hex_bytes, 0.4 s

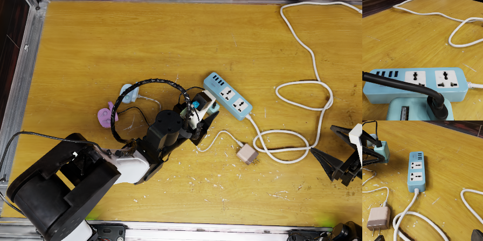R 321 635 170, -64 34 69, 73 1 68, 73. L 67 708 277, 69 32 64, 68 1 -73, 41. Camera 793, -1 95 33, 100 1 0

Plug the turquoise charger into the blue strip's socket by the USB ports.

8008008008008008003C683280691A8027F67FCAFE
